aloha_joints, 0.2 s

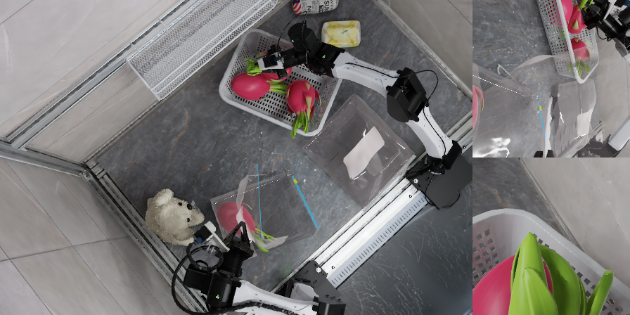R joints 14 144 118 -5 -41 -38, 611 -42 126, 47 79 -39, 88 -41 23, 16. L joints 34 82 70 -82 60 26, 270 313 240, 45 -73 -51, -5 -59 81, 2. Camera 305 304 1351, 11 -9 -99, -65 -76 0
[0.600, 1.439, 1.225, -1.438, 1.043, 0.451, 0.02, 0.248, 2.513, 2.062, -0.085, -0.724, -0.657, 0.17]

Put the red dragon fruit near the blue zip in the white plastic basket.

[0.600, 1.439, 1.225, -1.438, 1.043, 0.451, 0.00, 0.246, 2.506, 2.050, -0.081, -0.720, -0.663, 0.50]
